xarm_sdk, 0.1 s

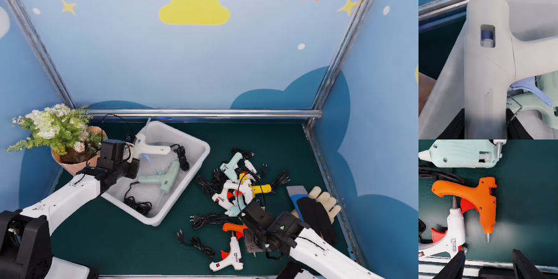R 128 -218 98, 27 2 -96, 9 -100 1, 56. L 399 230 145, 73 -6 -68, -21 -97 -15, 43. Camera -136 -52 895, 65 -1 -76, 0 -100 1
right.set_servo_cartesian([128.1, -217.6, 97.8, 179.7, -15.6, 5.5])
right.set_gripper_position(524)
left.set_servo_cartesian([399.0, 229.7, 145.2, -167.9, -45.7, -21.2])
left.set_gripper_position(395)

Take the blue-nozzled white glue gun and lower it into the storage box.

right.set_servo_cartesian([126.6, -215.0, 96.3, 180.2, -15.4, 6.1])
right.set_gripper_position(512)
left.set_servo_cartesian([408.0, 226.7, 90.9, -169.2, -41.8, -20.7])
left.set_gripper_position(0)
